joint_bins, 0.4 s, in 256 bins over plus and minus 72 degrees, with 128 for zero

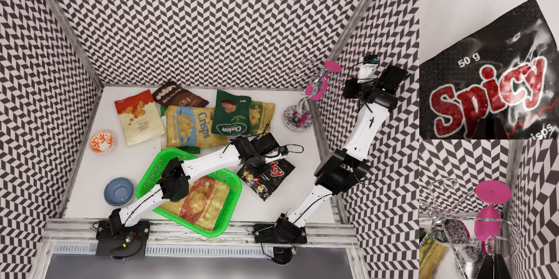R joints -34 115 125 -45 -30 -19, 496 -540 335, 86 2 -51, 1 -100 -2, 0. L joints -65 147 144 -57 4 10, 252 -249 101, 14 -48 -87, -97 -26 -2, 6. Camera -140 -19 1000, 49 0 -87, 2 -100 1

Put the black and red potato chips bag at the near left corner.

128 128 128 128 128 128 0 128 130 131 127 128 128 10
